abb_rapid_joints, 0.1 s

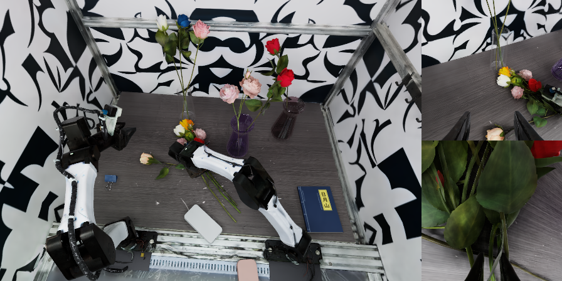R joints 57 137 114 -67 21 26, 306 53 24, 31 -19 -93, 46 -83 33, 16. L joints 24 64 56 -26 42 26, 338 325 263, 82 -39 -42, -43 -90 1, 46. Camera -121 -2 928, 54 3 -84, 6 -100 1
T_ROB_R: MoveAbsJ [56.9,136.7,113.9,-66.8,21.3,26.0], vmax, fine, tool0;
T_ROB_R: g_MoveTo 15.6;
T_ROB_L: MoveAbsJ [23.7,64.2,55.8,-25.8,41.9,25.7], vmax, fine, tool0;
T_ROB_L: g_MoveTo 46.0;

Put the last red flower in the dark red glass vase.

T_ROB_R: MoveAbsJ [56.9,137.2,114.2,-66.5,21.2,25.8], vmax, fine, tool0;
T_ROB_R: g_MoveTo 14.9;
T_ROB_L: g_MoveTo 45.8;
